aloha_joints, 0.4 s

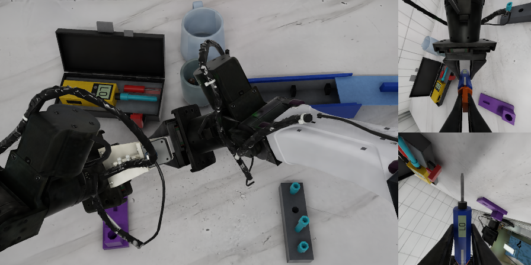R joints 39 110 69 -6 -39 111, 304 77 99, 1 82 -57, -83 -31 -47, 28. L joints -39 65 45 -27 -3 41, 260 109 156, 56 -39 -73, -83 -31 -47, 8. Camera 10 -4 703, 47 1 -88, 0 -100 -1
[-0.678, 1.130, 0.787, -0.468, -0.048, 0.713, 0.08, 0.683, 1.928, 1.211, -0.102, -0.678, 1.944, 0.30]

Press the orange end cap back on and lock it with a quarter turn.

[-0.755, 1.232, 0.914, -0.624, -0.197, 0.629, 0.01, 0.686, 1.927, 1.212, -0.100, -0.686, 1.943, 0.24]
